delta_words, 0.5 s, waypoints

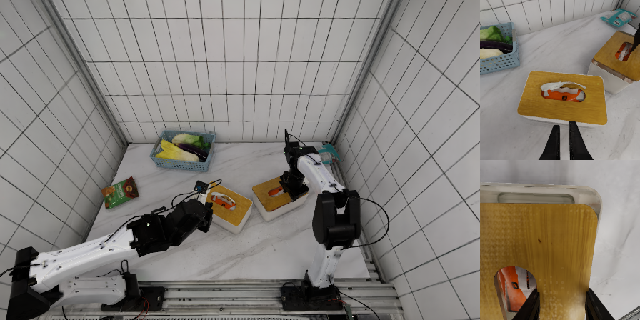R 201 774 476, 0 100 0, 47 0 -88, 44. L -111 657 364, 33 55 76, 91 1 -40, 5. Camera 885, 0 76 65, 100 0 0

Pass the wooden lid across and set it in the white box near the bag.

R left 1 up 2 away 5 tipaway 1 close 44 L right 0 tipaway 0 close 1
